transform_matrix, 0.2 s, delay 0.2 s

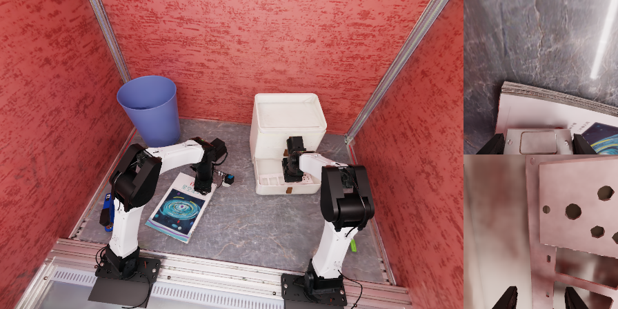R 433 -251 37, 39 -4 -92, -91 -19 -37, 39. L 323 103 42, -1 4 -100, -100 -3 1, 56. Camera -114 -32 821, 62 4 -78, 10 -99 2
right matrix: 0.156 -0.910 0.385 0.433 -0.982 -0.185 -0.040 -0.251 0.107 -0.372 -0.922 0.037; gripper: 0.039
left matrix: 0.025 -1.000 -0.011 0.323 -0.999 -0.026 0.038 0.103 -0.038 0.010 -0.999 0.042; gripper: 0.056

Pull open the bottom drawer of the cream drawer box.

right matrix: 0.156 -0.907 0.392 0.437 -0.981 -0.189 -0.047 -0.251 0.116 -0.377 -0.919 0.027; gripper: 0.040
left matrix: 0.025 -1.000 -0.012 0.323 -0.999 -0.026 0.039 0.103 -0.039 0.011 -0.999 0.042; gripper: 0.015
